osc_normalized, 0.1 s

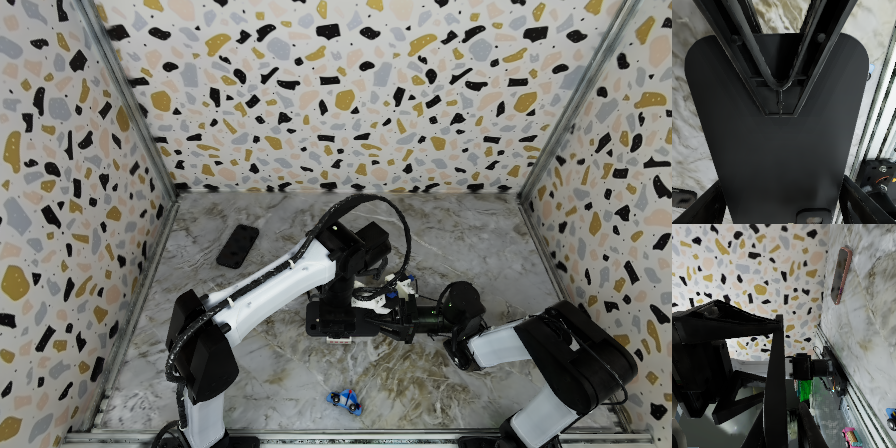R 218 -22 173, 0 100 0, -3 0 -100, 19. L 218 50 188, 0 1 -100, -100 -1 0, 74. Camera -138 62 889, 65 -1 -76, 0 -100 1

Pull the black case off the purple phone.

[0.000, 0.000, 0.012, 0.001, -0.014, 0.000, 0.71, 0.000, 0.000, 0.000, 0.000, 0.000, 0.000, -0.37]
